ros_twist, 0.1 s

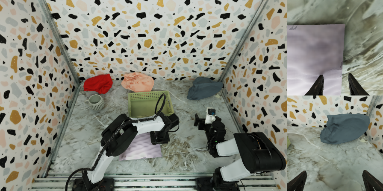R 354 -312 111, 96 -9 -25, -8 -99 7, 94. L 223 -29 23, -1 0 -100, 8 -100 0, 41. Camera -131 72 881, 64 -2 -77, -1 -100 1

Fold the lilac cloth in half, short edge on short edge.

right_twist: {linear: {x: 0.000, y: 0.000, z: 0.000}, angular: {x: 0.00, y: 0.00, z: 0.00}}
right_gripper: {position: 0.094}
left_twist: {linear: {x: 0.007, y: -0.024, z: -0.003}, angular: {x: -0.12, y: -0.02, z: -0.01}}
left_gripper: {position: 0.000}
